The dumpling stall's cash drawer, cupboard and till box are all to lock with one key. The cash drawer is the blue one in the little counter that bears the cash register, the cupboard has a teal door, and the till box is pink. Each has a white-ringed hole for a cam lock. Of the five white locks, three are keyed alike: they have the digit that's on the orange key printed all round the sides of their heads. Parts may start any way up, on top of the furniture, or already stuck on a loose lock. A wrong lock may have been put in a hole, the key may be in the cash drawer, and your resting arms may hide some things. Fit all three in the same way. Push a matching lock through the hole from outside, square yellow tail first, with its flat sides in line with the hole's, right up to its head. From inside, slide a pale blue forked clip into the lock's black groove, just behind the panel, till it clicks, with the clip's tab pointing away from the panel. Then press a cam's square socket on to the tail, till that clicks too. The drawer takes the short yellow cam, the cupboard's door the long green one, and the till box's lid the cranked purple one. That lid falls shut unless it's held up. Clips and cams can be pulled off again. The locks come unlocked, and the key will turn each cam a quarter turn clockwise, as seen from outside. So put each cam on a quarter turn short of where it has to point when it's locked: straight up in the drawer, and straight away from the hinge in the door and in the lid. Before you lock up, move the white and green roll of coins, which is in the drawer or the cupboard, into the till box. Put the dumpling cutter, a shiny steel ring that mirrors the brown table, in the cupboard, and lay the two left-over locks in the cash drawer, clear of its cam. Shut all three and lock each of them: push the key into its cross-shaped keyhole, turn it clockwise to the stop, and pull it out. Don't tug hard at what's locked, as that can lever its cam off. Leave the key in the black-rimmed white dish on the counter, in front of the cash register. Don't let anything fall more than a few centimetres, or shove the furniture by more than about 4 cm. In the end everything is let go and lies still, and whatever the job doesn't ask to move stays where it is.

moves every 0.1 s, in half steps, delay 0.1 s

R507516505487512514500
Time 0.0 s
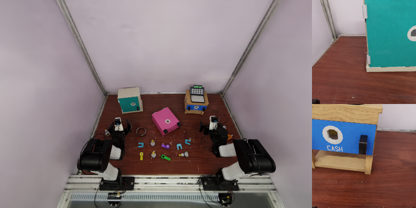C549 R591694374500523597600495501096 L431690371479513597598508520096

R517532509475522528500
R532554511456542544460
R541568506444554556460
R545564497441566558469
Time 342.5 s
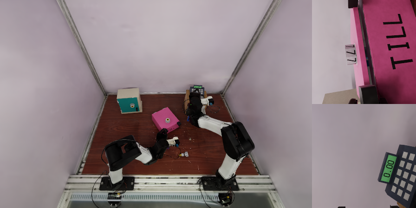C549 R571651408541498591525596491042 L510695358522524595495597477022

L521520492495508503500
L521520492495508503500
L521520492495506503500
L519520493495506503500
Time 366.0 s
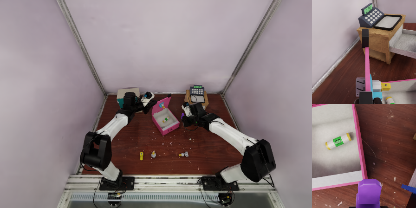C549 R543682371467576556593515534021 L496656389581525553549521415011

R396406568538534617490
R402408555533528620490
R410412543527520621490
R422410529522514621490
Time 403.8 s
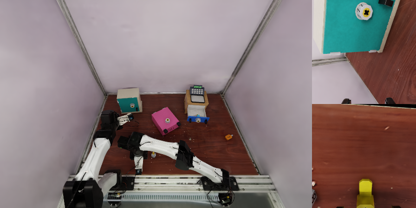C549 R472707314500600501400500495044 L434669370496555583528581448034

hold
R492506507501500506500
R485514514500502512500
R488524512502502511500
R488520512502502511500
R488510507501500509500
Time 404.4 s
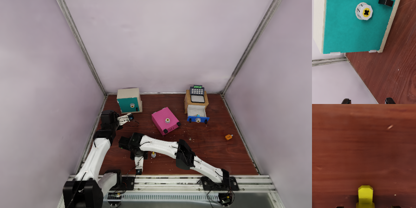C549 R472713316499600501400500496044 L434669370496555583528581448034

R490502503500500507500
R495502499
R505508497498500501500
R507508496
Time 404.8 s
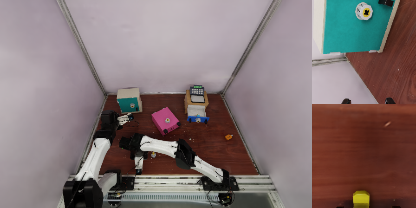C549 R471715316498600502400498496044 L434669370496555583528581448034

R507502496497498499500
R505498497496498498500
R505498497
R505496497
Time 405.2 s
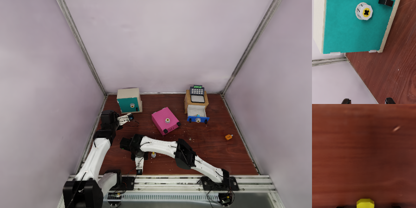C549 R471715316498600502400498496044 L434669370496555583528581448034

R509502495
R512506493496500493500
R510506494497500495500
R506506494
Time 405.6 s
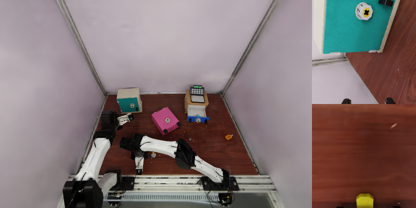C549 R472715316499600502400499496044 L434669370496555583528581448034

R502506496
R502506496
R501506497
R499506498
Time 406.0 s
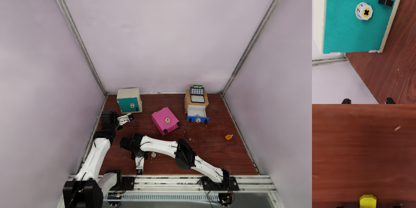C549 R473715316500600501400500496044 L434669370496555583528581448034

R500506500
R500506500
R500506500
R500506500
R500506500
R500506500
R500506500
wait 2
R500502500500500500460
R500502500500500500460
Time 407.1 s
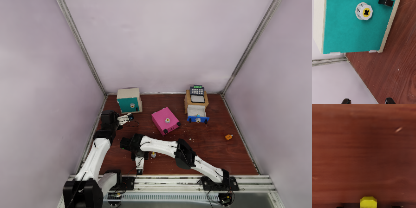C549 R473715316500600501400500496022 L434669370496555583528581448034

R500502500500500500478
hold
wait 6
R500502500500500500540
R500502500500500500540
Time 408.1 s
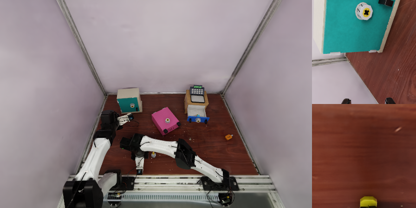C549 R472715316499600501400499496014 L434669370496555583528581448034

R502504499499500498529
R504500500499500498505
R502494499
R503494501
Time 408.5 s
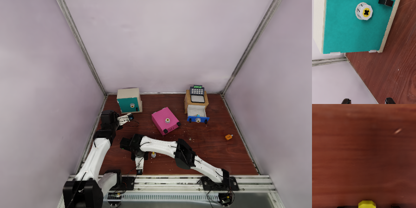C549 R472716315499600501400499496043 L434669369496555583528581448034

R503494501
R503494501
R508482498500500496500
R516468495499498494500
R514456496499498494500
R512448497
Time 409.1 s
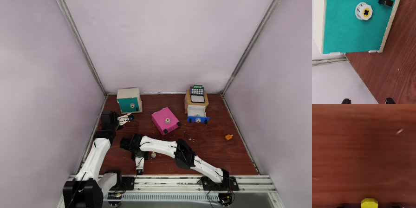C549 R473714315501600500400501496044 L434669369496555583528581448034

R501450502500500500500
R498458501501500502500
R500476500
R506488499
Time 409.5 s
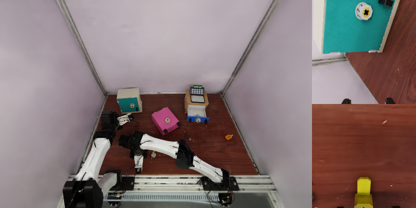C549 R472707316499600501400499496044 L434669369496555583528581448034

R506492499
R503494498
R502492499
R500490500
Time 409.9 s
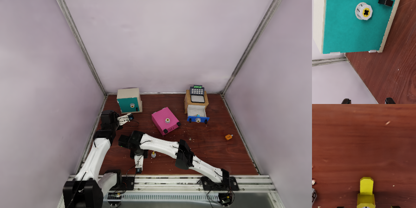C549 R473708316500600500400500496044 L434669369496555583528581448034

R500490500
R498492501
hold
hold
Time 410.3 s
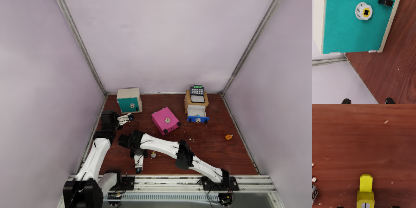C549 R472706316499600500400499496044 L434669369496555583528581448034

hold
hold
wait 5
R489510502501506506500
R479520500504512511500
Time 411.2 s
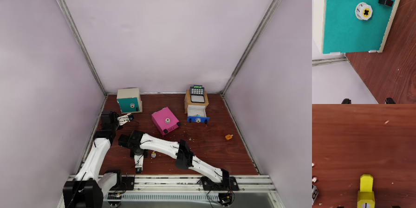C549 R472707316500600500400500496044 L434669369496555583528581448034

R481530499504510511500
R479508503505508516500
R472478507508504521500
R500500500500500500500
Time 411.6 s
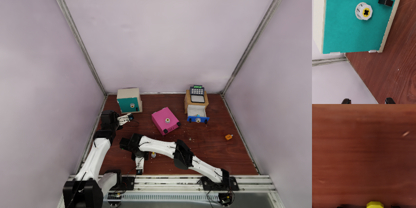C549 R474716315505600499400505499044 L434669369496555583528581448034

R500500500
hold
R503500498
R508500498
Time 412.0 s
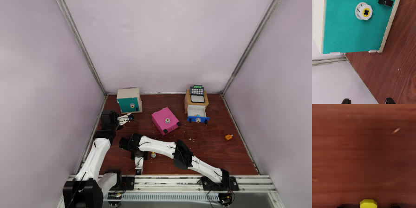C549 R473716315504600499400504499044 L434669369496555583528581448034

R506500499
R506490494502504503500
R507480489502508508500
R513474483502508508500
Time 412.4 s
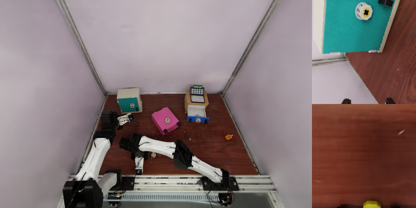C549 R474716315504600499400504500044 L434669369496555583528581448034

R512470481501506506500
R505468481502502508500
R501464481502500508500
R502462480502500508500
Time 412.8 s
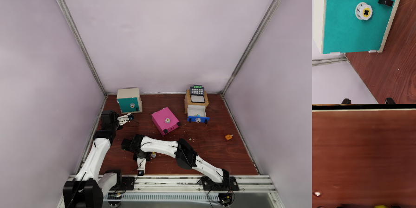C549 R478716313506600499400506502044 L434669369496555583528581448034

R501460481503500510500
R503456482502500511500
R499460487502498508500
R494464490501494506500
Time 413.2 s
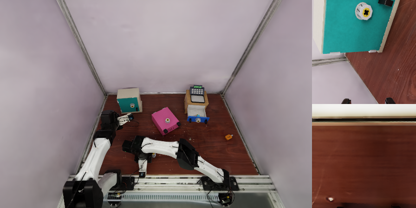C549 R480715311508600498400508501044 L434669369496555583528581448034

R491468492501494506500
R491468492501496506500
R495476491501496506500
R498480489500496504500
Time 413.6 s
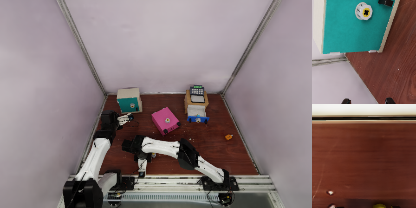C549 R479713312506600499400506501044 L434669369496555583528581448034

R498480489500496504500
R498482492
R499482494
R499482498
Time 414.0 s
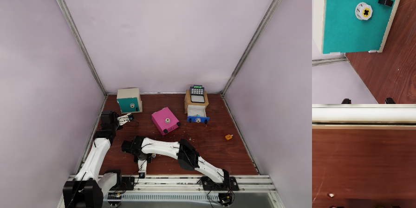C549 R479713310506600499400506500044 L434669369496555583528581448034

R498486501
R497492502
R496500500
R496504500
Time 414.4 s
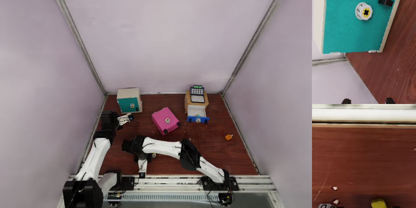C549 R479710310505600499400505499044 L434669369496555583528581448034

R496506500
R497504502
R496504500
R497504499
R498504501
R498504501
R500504500
hold
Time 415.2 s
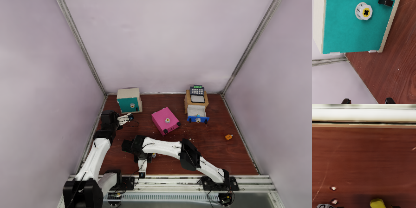C549 R479710310504600499400504499044 L434669369496555583528581448034

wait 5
R492480518497512511500 L524524481484498481500
R483458535497522523500 L548548463468498465500
R487432554498530532500 L562564443451486448500
R497406571502536536500 L567566433442474436500
R521392587503540533500 L568556426437460435500
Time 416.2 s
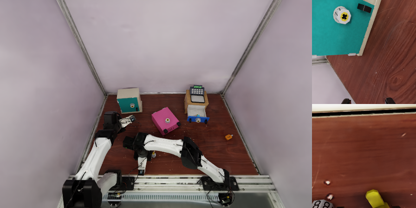C549 R479706316495600497401495509044 L441678363504570572544563436034

R536394594504542530500 L568548421433452437500
R567418602506544518500 L566544415428446445500
R587440609508548509500 L563544410424442449500
R597454608507548505500 L560542405422438457515
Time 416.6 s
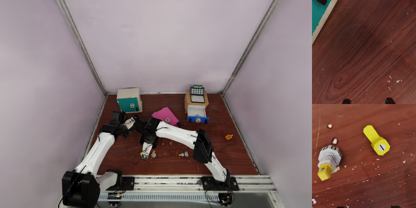C549 R488693332484599502406484530044 L452686353512587547570526434034

R600456604510548506500 L557538400420434466515
R602454603511548507500 L556532398420432477508
R602452600515548510500 L554528397418430486500
R599454595516548512500 L547524398420426498500
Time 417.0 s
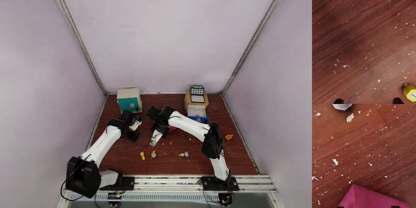C549 R505688348484598508416482552044 L462693340515597516588494453049

R599456590518546511500 L544520400419424508500
R585460578517540509500 L537518409428428519500
R573464566517536509500 L533516418433432528500
R556470548515528505500 L523524440452448525500
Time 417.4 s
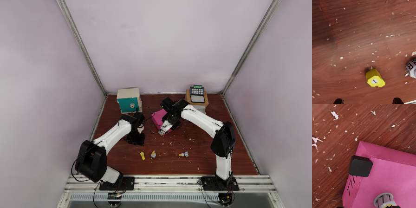C549 R521684361483597516430476567044 L470698329509599486598489486049

R546474536512522505500 L518532459467464524500
R517480518510508501500 L502534476481478518500
R499486503506500499500 L494534485488488516500
R495488499505498497500 L487524486493494511500
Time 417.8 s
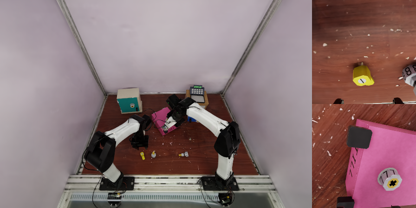C549 R525683364483597519434475571044 L473703326505597477600495500049

R497488502 L487512486493498511500
R499486503 L489504485493500508500
R500488504 L488502484492500509500
R500490504 L488502484492500509500
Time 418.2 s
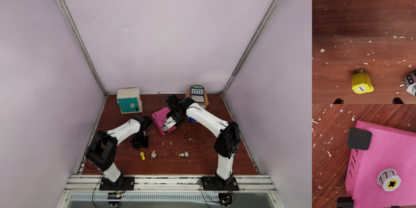C549 R524682363483597519433475570044 L473705326504597477600496501049

R500490504 L487500482492500509500
R500490504 L487500482491500508500
R499494503 L488498484492500507500
R501496502 L491498489493500504500
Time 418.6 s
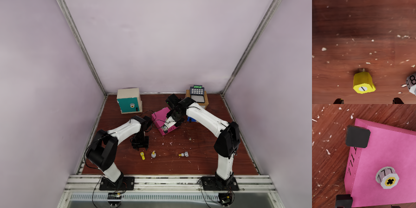C549 R524681364484597521433474570044 L472706325502597475600499501049

L494498494
L498498497
hold
hold
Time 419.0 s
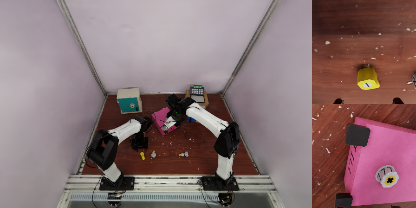C549 R525681364484597521433474570044 L472706323500596472600500501049

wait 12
L501498509506482499500
L499496514510464497500
L498500513510450497500
L498506508507442496500
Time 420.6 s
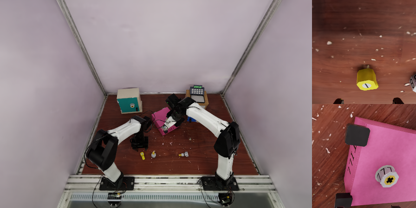C549 R525681364484597521433474570044 L472705325503597476599500511049

L500514500502442496500
L502518499501444497500
L508532493501462497500
L512544488499478498500
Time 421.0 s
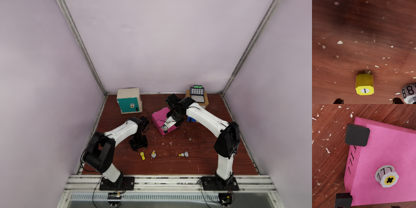C549 R525681364484597521433474570044 L471707325508597478595500532049

L510546481497490499500
L506544478496494500500
L503534482
L504524486
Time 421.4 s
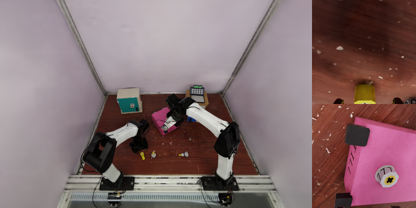C549 R525681364484597521433474570044 L472712323509597477593501538049

L504516491
L501514490
L500514488
L499514487
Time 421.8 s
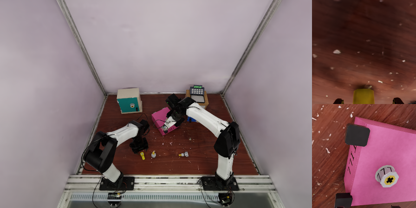C549 R525681364484597521433474570044 L472713323509597478592500538049

L500510488
L501506495
hold
hold
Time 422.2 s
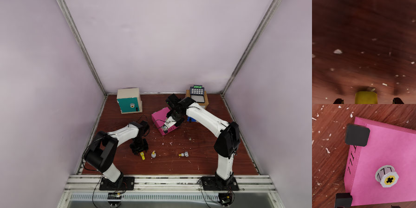C549 R525681364484597521433474570044 L472714322509597477592501539049

hold
L499500498500500500460
L499500498500500500460
L499500498500502500469
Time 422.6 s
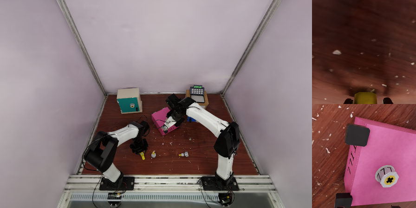C549 R525681364484597521433474570044 L472714322509597477592501539021

L500500500500502500480
L500500500500500500480
L500500500500500500480
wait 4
R485488511495518519500 L495466503
R474474522492536537500 L490434506501502497490
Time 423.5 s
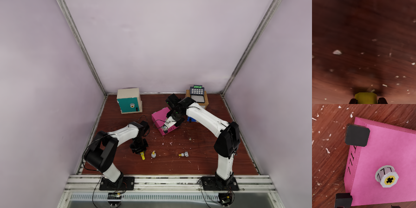C549 R524681364483597520434474570044 L472714322509597476592501539021

R459458529482556552500 L499412531513504490490
R451446531475568561500 L512402553527506482490
R445436529468574565500 L516396583543506475490
R441438525460574567500 L515394602550508471490
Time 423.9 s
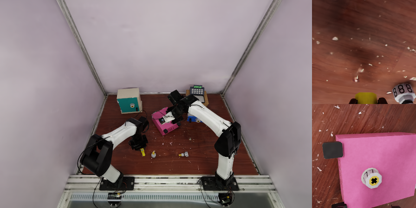C549 R519675366467593519459468585044 L474704326514598483592493538021

R441438525451570568500 L513382622561508469490
R440436528447568568500 L514374635568508470490
R439434531442564568500 L515374642572510472490
R437442532434558566500 L515376644573510474490
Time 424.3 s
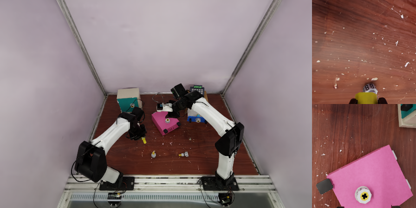C549 R511660369442579518504481598044 L475688345529595512590469531021

R439450531428552563500 L512368644575510477490
R441454534423548563500 L511356642578510480490
R449464532422540557500 L509348638579510481490
R455464531424534551500 L503346632579510484490
